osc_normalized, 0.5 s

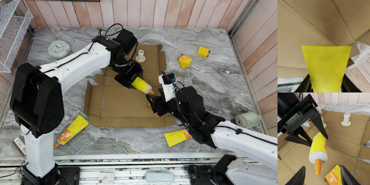R 287 -76 120, 70 55 -45, 52 -83 -21, 60. L 353 -9 93, -2 -47 -88, 72 -62 31, 47. Camera -5 8 702, 45 -3 -89, -2 -100 3

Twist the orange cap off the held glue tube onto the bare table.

[-0.012, -0.014, -0.035, -0.018, 0.013, -0.001, -0.29, 0.002, -0.003, 0.015, -0.009, -0.008, 0.006, 0.21]
